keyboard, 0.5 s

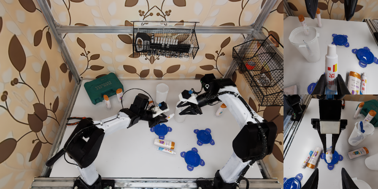R 189 657 430, -80 60 -7, -8 0 100, 39. L 118 732 420, 89 45 7, 10 -3 -99, 20. Camera 887, -1 78 63, 100 1 0

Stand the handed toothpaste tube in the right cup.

R> w1 x1 L> x5
